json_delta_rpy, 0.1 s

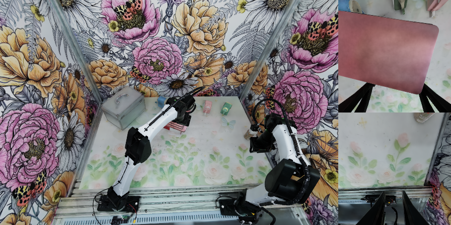R 242 -393 151, 0 0 -100, 1 -100 0, 33. L 418 9 160, 38 -6 -92, -26 -97 -4, 86. Camera -130 66 885, 64 0 -76, 3 -100 2

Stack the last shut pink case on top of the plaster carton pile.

{"right": {"grip": 0.34}, "left": {"rotation": {"roll": 0.1, "pitch": 0.1, "yaw": -0.2}, "grip": 0.75}}
